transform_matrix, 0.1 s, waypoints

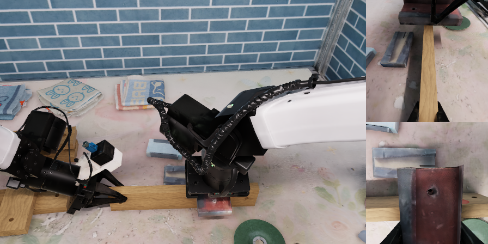R 234 -78 77, 36 -2 -93, 2 -100 2, 62. L 243 101 46, 3 -87 -49, -100 -3 -1, 18. Camera -124 1 561, 75 -4 -66, -3 -100 3
right matrix: 0.935 0.016 0.355 0.234 0.024 -1.000 -0.017 -0.078 0.355 0.025 -0.935 0.077; gripper: 0.062
left matrix: 0.009 -1.000 0.028 0.243 -0.485 -0.029 -0.874 0.101 0.874 -0.006 -0.485 0.046; gripper: 0.018

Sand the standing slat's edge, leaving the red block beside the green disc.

right matrix: 0.939 0.033 0.341 0.232 0.045 -0.999 -0.025 -0.128 0.340 0.039 -0.940 0.077; gripper: 0.022
left matrix: 0.001 -1.000 0.027 0.243 -0.475 -0.025 -0.880 0.101 0.880 -0.012 -0.474 0.047; gripper: 0.000
